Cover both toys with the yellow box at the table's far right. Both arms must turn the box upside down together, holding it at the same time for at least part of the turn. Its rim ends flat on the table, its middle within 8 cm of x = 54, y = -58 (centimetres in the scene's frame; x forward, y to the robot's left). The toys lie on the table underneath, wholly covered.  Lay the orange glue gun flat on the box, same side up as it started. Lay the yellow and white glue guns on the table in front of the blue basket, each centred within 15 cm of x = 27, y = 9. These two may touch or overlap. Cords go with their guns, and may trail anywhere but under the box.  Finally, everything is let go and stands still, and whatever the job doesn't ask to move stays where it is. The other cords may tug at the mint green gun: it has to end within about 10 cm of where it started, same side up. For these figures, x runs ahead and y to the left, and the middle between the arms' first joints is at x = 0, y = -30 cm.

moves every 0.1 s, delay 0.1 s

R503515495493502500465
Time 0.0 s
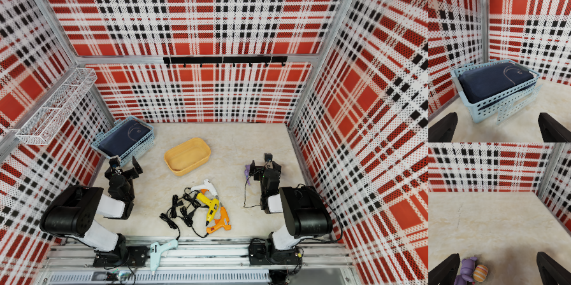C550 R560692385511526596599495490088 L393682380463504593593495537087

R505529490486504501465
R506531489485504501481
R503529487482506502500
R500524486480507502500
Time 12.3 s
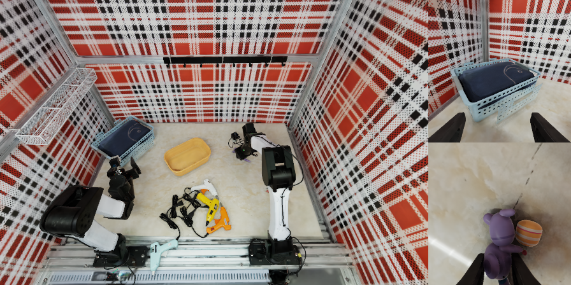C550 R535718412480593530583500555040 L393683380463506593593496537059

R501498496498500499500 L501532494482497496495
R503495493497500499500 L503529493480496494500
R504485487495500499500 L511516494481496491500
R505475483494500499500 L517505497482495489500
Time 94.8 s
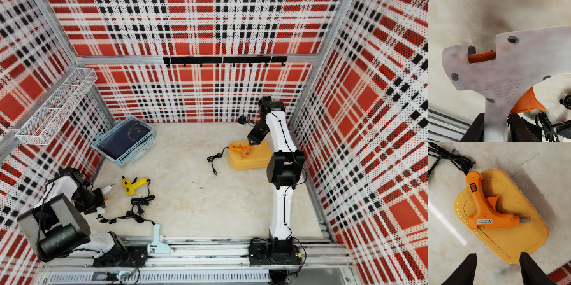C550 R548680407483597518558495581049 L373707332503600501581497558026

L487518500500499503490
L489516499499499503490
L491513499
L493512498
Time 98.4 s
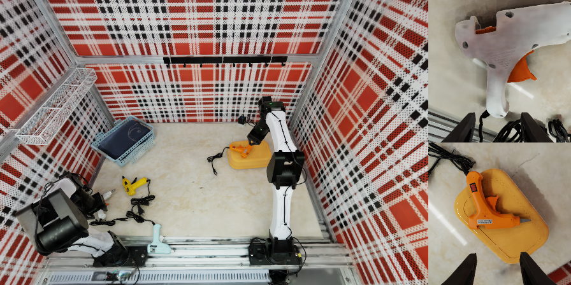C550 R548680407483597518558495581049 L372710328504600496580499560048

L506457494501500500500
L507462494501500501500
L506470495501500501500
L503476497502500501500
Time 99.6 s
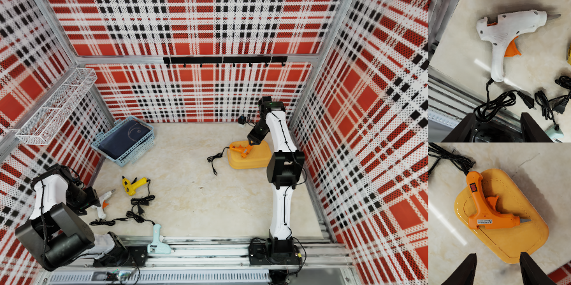C550 R548680407483597518558495581049 L373694327502600499580499560048

hold
hold
hold
hold
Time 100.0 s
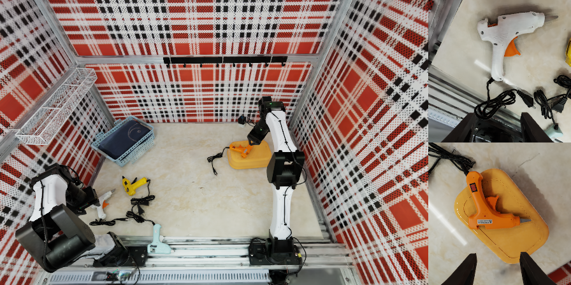C550 R548680407483597518558495581049 L373693327501600499580499560048

hold
hold
hold
hold
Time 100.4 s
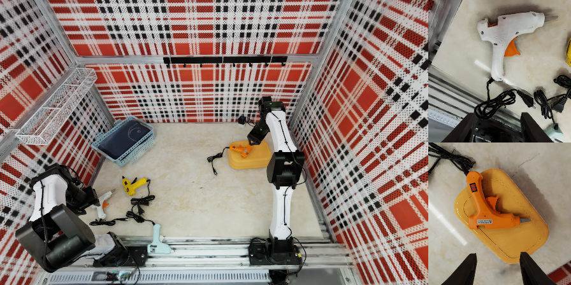C550 R548680407483597518558495581049 L373693327501600499580499560048

hold
hold
hold
hold
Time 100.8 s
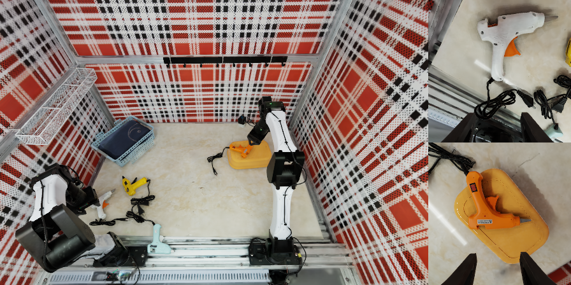C550 R548680407483597518558495581049 L373693327501600499580499560048

hold
hold
hold
hold
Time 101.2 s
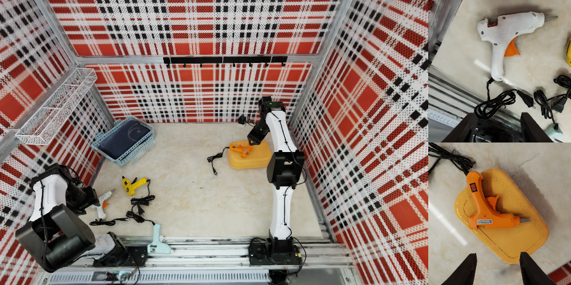C550 R548680407483597518558495581049 L373693327501600499580499560048

done
